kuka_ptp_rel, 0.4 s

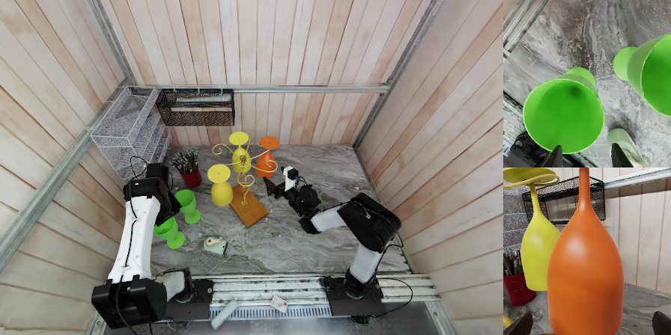R joints 36 105 36 76 2 4, 387 -37 207, 83 54 12, 55 -83 -9, 91. L joints 8 69 71 -82 -9 -34, 206 360 210, 15 18 -97, 68 -74 -3, 36. Camera -124 66 882, 63 -1 -78, -2 -100 0

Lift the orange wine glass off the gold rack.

R: PTP_REL {A1 0.28, A2 4.74, A3 7.27, A4 -2.77, A5 0.27, A6 0.09}
R: GRIP(92.0)
L: PTP_REL {A1 0.00, A2 0.00, A3 0.00, A4 0.18, A5 0.00, A6 0.00}
